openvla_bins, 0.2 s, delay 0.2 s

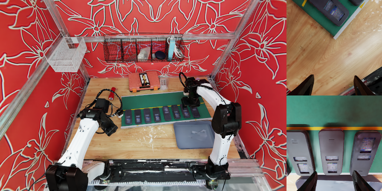R 314 84 904, 2 60 80, 100 -9 4, 61. L -194 190 772, 10 44 89, 70 60 -37, 66. Camera 864, -2 -61 -79

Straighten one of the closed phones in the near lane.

128 128 129 128 128 128 169 128 128 128 128 128 128 184
